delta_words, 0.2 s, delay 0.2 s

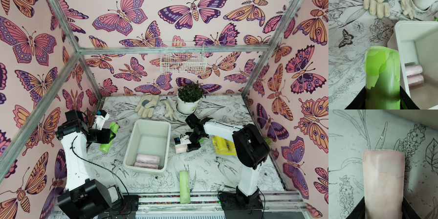R 132 859 405, -33 94 -9, -22 1 98, 42. L -275 662 377, 36 82 46, 93 -26 -27, 42. Camera 883, -1 77 63, 100 1 0

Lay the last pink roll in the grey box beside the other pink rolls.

R left 1 up 28 near 1 tipleft 1 close 21 L right 0 tipaway 0 close 21
